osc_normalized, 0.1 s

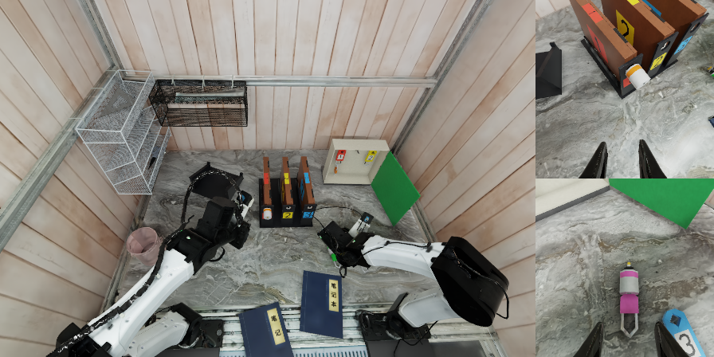R 270 -241 64, 60 -47 -65, -62 -79 -1, 47. L 264 141 192, 59 -40 -70, -56 -83 -1, 27. Camera -106 90 878, 62 -3 -78, -4 -100 1

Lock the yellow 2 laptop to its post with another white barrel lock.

[0.008, -0.004, -0.013, 0.000, 0.000, 0.000, -0.01, 0.000, 0.000, 0.000, 0.000, 0.000, 0.000, 0.41]
